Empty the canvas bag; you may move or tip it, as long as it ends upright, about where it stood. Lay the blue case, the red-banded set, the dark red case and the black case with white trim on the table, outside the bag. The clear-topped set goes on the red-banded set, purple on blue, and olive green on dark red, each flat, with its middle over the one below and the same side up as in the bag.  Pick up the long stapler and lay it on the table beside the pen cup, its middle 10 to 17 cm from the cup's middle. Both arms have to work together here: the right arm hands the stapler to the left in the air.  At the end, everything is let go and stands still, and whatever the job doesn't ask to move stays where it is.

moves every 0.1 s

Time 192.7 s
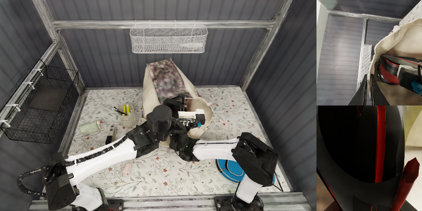C550 R527664380518508598598508481056 L524619363546501589510599494007

R490500501500500502460
R491499501500499502460
R494500500500500501462
R494499501500500501465
R494499501500500501466
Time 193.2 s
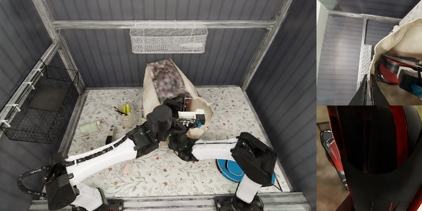C550 R526664379518508598598509481035 L524619363546501589510599494007

R495499501500500500466
R496499500
R497499500
R498499500
hold
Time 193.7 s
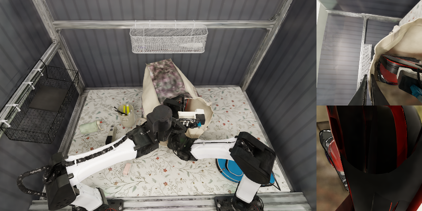C550 R525664380518508598598509481035 L524619363546501589509599494007

hold
hold
R500494488499493505490
R501489477498486509490
R502485467496480513490
R501481461496477515490
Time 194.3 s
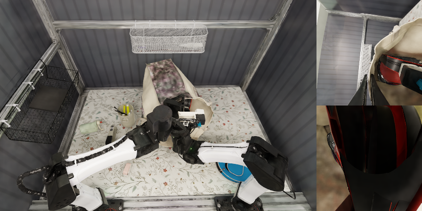C550 R527662374508512599599514491035 L524619363546501589509599494007

R499480461496477518490
R496478462497478522490
R496475462497480524490
R497472461498482526490
R501472459498485526490
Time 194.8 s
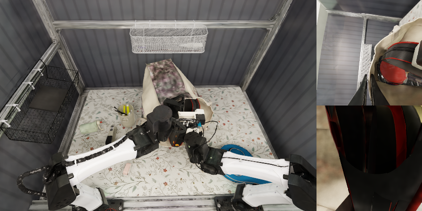C550 R529658360484519597595530510035 L524619363546501589509599494007

R502476457498487525490
R503479457497488525490
R505479459496489525490
R503478460495488526490
R501477461493487527490
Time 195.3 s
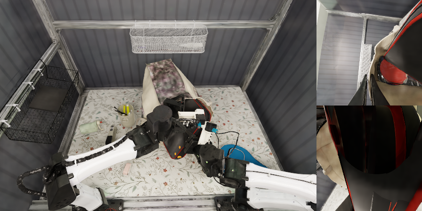C550 R531653344467520592584551519035 L524619363546501589509599494007

R499478463492486526490
R499479463491484525490
R497485465492483518490
R497488468493484512490
R496495472495484503490
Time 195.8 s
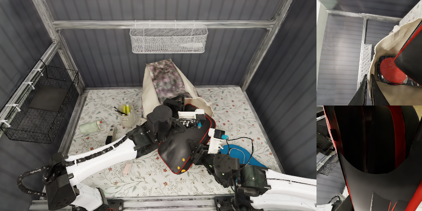C550 R532653331450525582574562526035 L524619363546501589509599494007

R496500474496484497490
R497501474498483493490
R497499474500482492490
R498495476502482491490
R499491478503483491490
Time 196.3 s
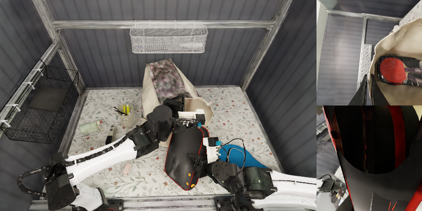C550 R533664322443544570581545538035 L524619363546501589509599494007

R500486482505483491490
R501482486507484491490
R501479490510484491490
R501477492512484490490
R501476493512484490490
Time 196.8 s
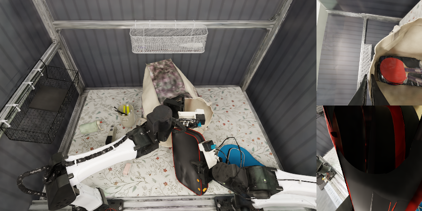C550 R536667318445555563581519555035 L524619363546501589509599494007

R501475493513484490490
R501476493512484491490
R501477494512484491490
R499478495509487495490
R499478496509487496490
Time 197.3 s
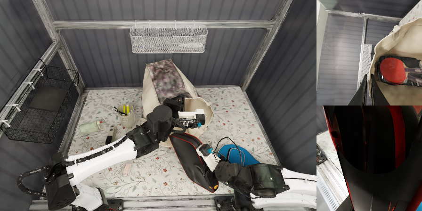C550 R540666316447561560572495569035 L524619363546501589509599494007

R499478496509488497490
R498478497508489499490
R496478497506491502490
R494478498504494506490
R492477499503496509490
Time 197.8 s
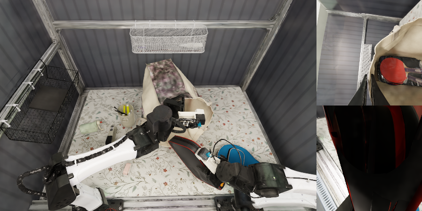C550 R542666315449564558563482575035 L524619363546501589509599494007

R491477500503498510490
R491476500502498511490
R491476500502499512490
R491478500502499511490
R491484500501499509490
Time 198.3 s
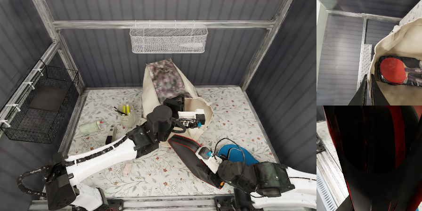C550 R541664315447562558563483576035 L524619363546501589509599494007

R493489500501500507490
R495493500501500505490
R497496500
R498499501
hold
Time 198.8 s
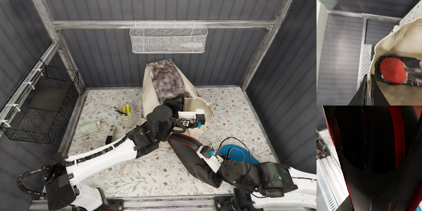C550 R539660315442558558563487576035 L524619363546501589509599494007

hold
R501501501
R501501501
R501502501
R501502501
R501502501
R501502501
hold
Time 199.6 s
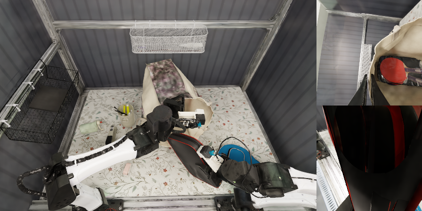C550 R539660315442557558563487576035 L524619363546501589509599494007

hold
R503500500503496494490
R506499500507492488490
R509497500510488483490
R511495499512485480490
R512494499512484479490
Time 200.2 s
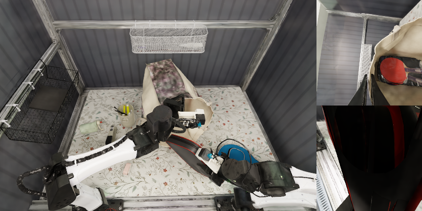C550 R540659315444559558555474579035 L524619363546501589509599494007

R513496499512483478490
R514500499511483477490
R515503499510482476490
R517506499508482474490
R518509500507482474490
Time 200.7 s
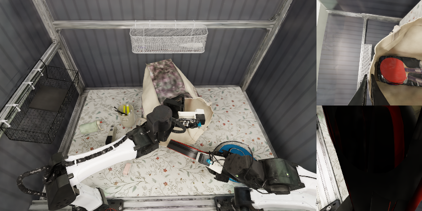C550 R545657317450563559532449580035 L524619363546501589510599494007

R520512500505482473490
R521514500503481472490
R522514499501481472490
R522514498499480473490
R526514498497482474490
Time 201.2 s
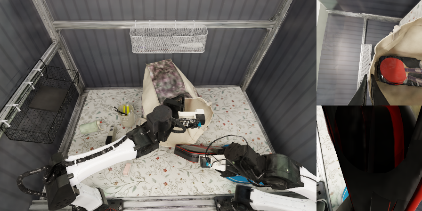C550 R553660321463572558505439579035 L524619363546501589510599494007

R530513499496485474490
R536512500495489475490
R541511500494493475490
R532509497494494481490
R533508494492496482490
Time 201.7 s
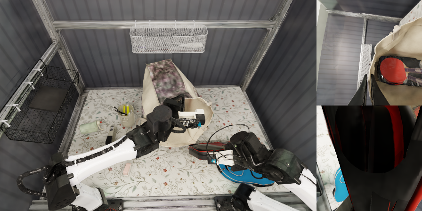C550 R567662327483579559491440579035 L524619363546501589510599494007

R535508495491499483490
R533507495491501485490
R534507499490503486490
R534505503490504487490
R529504503491503490490
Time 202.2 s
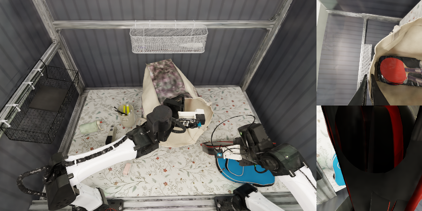C550 R582663331506583555491446584035 L524619363546501589510599494007

R525504508492503493490
R522502514493504496490
R521501519495506498490
R520500525497506500490
R519500527498505501490
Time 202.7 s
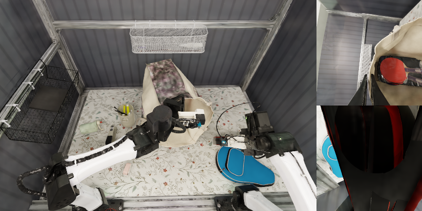C550 R593664338520585548498451587035 L524619363546501589510599494007

R520499528499506502490
R517497532501504504490
R513497535503502505490
R510497535503500506490
R504497538504497507490
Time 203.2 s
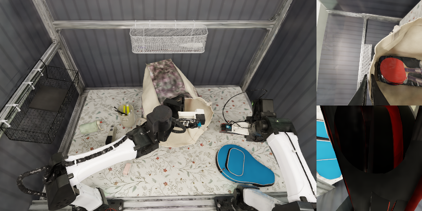C550 R603664354526585546510450586035 L524619363546501589510599494007

R500496541505495508490
R498496544506494508490
R495496531505494507490
R495496532505494507490
R496497534506494508490
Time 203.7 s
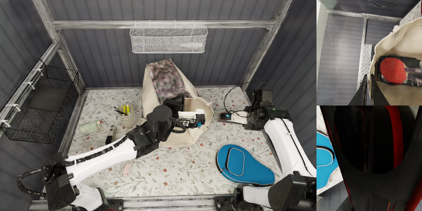C550 R605664367522583551511446583035 L524619363546501589510599494007

R498498542506494508490
R497498532505494507490
R497497533506493507490
R497496535507493508490
R499497543508492508490
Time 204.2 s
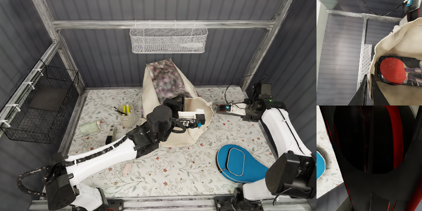C550 R608666383517581556512442580034 L524619363546501589510599494007

R497497534507493507490
R496497534507492506490
R496496537508492506490
R498496545509491506490
R497496535508492506490
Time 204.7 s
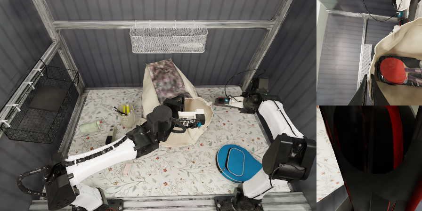C550 R610669397513578561512438577034 L524619363546501589510599494007

R495496535508491505490
R494494537509491505490
R494494547510490504490
R494494537509491504490
R492495536509490504490
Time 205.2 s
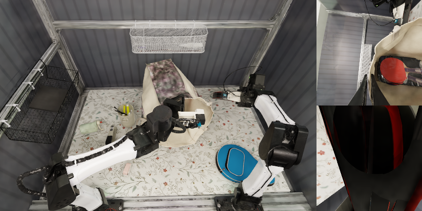C550 R611672411510574566510433574034 L524619363546501589510599494007

R491495537509490503490
R491496546510489503490
R491494537509490503490
R490496536509490503490
R488497537510489502490
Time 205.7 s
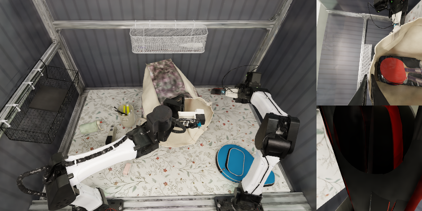C550 R612675424508570570507429570034 L524619363546501589510599494007

R487497543511488502490
R486496537510489502490
R485495531509489503490
R485492527509489503490
R486490526509489502490
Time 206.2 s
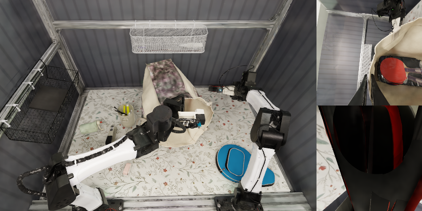C550 R612680435505566575504425566034 L524619363546501589510599494007

R486490524509490502490
R485490521508490502490
R485489517507490503490
R486488516506491503490
R486488515506491502490
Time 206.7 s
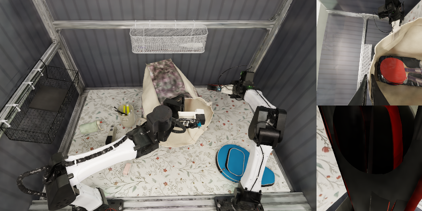C550 R611682440504564577502423564034 L524619363546501589510599494007

R487489515507491502490
R486490514506491502490
R486490512506491503490
R487488510505491503490
R487486508505491503490
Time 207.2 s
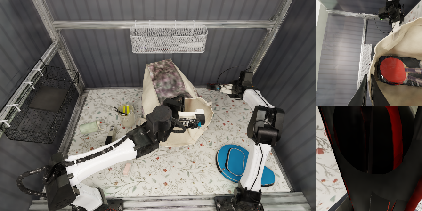C550 R611683443504563578502422563034 L524619363546501589510599494007

R487485507505492502490
R487486506505492502490
R487488505505492503490
R488488505504493503490
R490489504504494502490
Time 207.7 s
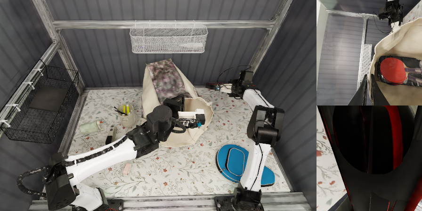C550 R609681444499561579500421561034 L524619363546501589510599494007

R493491503503496501490
R496495501502498501490
R498498500
hold
hold
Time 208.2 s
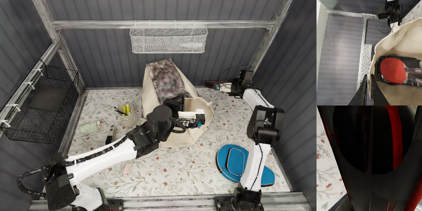C550 R607680445496559581499419559034 L524619363546501589510599494007

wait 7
R502509499
R504519499
R504519499
R505525498
R506526499
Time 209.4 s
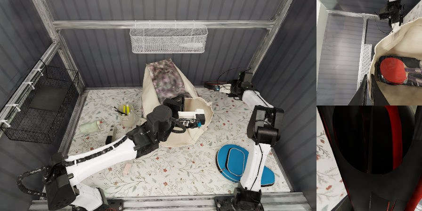C550 R607682445496558582499418558034 L524619363546501589510599494007

R506528500
R505528499
R505529499497500500490
R505530499496500500490
R505532498496500501490
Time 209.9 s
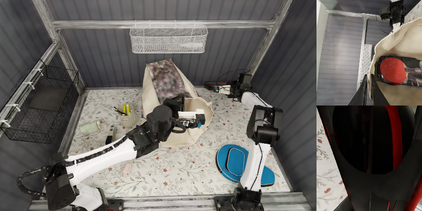C550 R608684445497556583498417556034 L524619363546500589510599494007

R505533498496500501490
R505531497496500501490
R505531497496500501490
R506529497496500501490
R506527497496500501490
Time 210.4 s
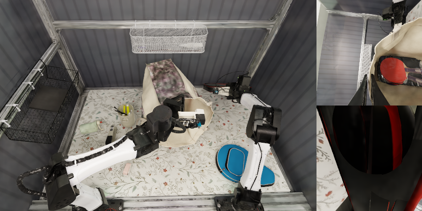C550 R608687446497556583498417556034 L524619363546500589510599494007

R506526497496500501490
R505525496496500501490
R505524496496500501490
R505524496495500501490
R505524496495500501490
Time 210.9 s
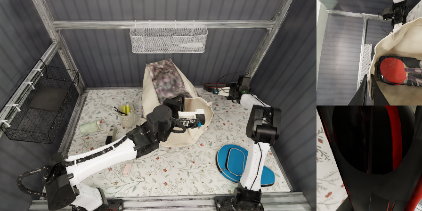C550 R608688446497556583498417556034 L524619363546500589510599494007

R504522496496500500490
R503515496497499500490
R500506498
hold
hold
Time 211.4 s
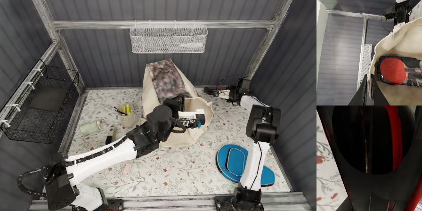C550 R609694445496559581499419559034 L524619363546500589510599494007

hold
R499499500500500500524
R499499500500500500524
R500500500499500500521
R499503498
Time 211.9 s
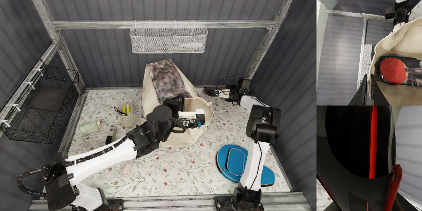C550 R609693445496557582498418557057 L524619363546500589510599494007

R499504497
R500504497
R500512495
R500519492
R500526490498500500507
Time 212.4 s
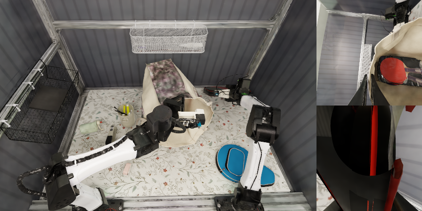C550 R609693445496558582498418557057 L524619363546500589510599494007

R500533487498500500507
R500532487498501500507
R501527488
R502520488
R503517486
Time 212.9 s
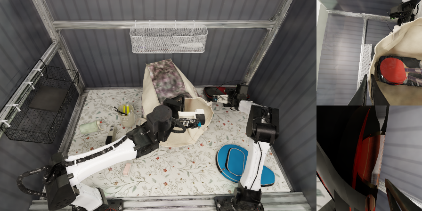C550 R608702442496558581498419558066 L524619363546500589510599494007

R503513480
R504507475
R504498470
R504490466
R504482464
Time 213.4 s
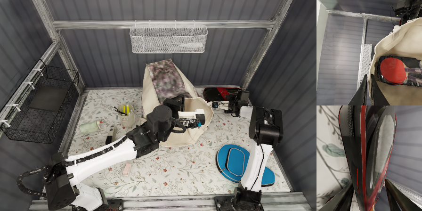C550 R609706432496560580499420560066 L524619363546500589510599494007

R503474464
R501460463502501502500
R498458458499503504500
R494464451494507509519
R490472445489510514519
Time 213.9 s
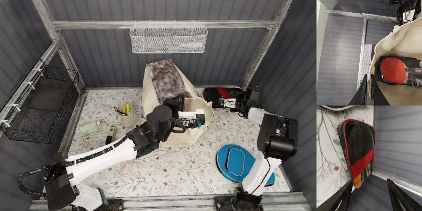C550 R610683421498553585501415553080 L524619363546500589510599494007

R487484438485514519519
R486492434483517523510
R486503434482519523506
R489510437482519521500
R489515444482517519500
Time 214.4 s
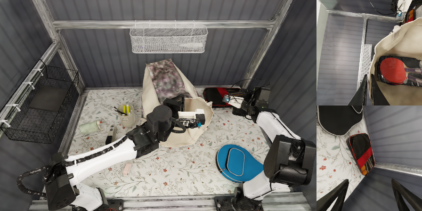C550 R606668403499557582527421555094 L524619363546500589510599494007

R489518444483517518500
R488518443483517517500
R489518443484517516500
R487516444485517516500
R485517444486517517500
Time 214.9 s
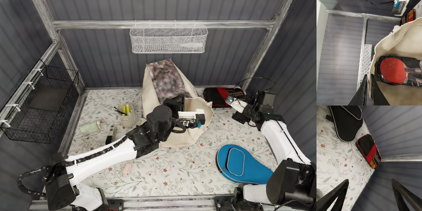C550 R601663387501562579549431553094 L524619363546500589510599494007

R484520445486516516500
R482521446487517516500
R481522447488517516500
R482523450488517516500
R483523449489518516500
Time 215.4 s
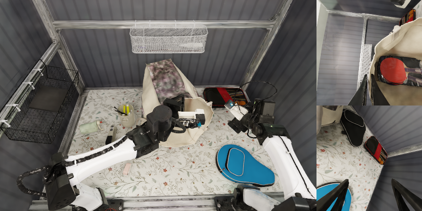C550 R592659371499563578567443547094 L524619363546500589510599494007

R484523449490519517500
R486526453490517515500
R484526456491517515500
R481527459492517515500
R474528465494516515500
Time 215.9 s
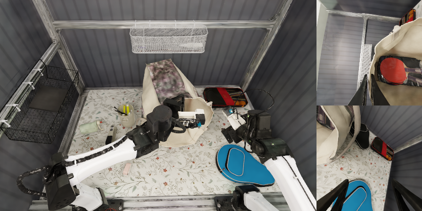C550 R581658357495562578582457539094 L524619363546500589510599494007

R473525471497515514500
R473523479499514513500
R474521485501514511500
R486518492501514508500
R485513496504512507500
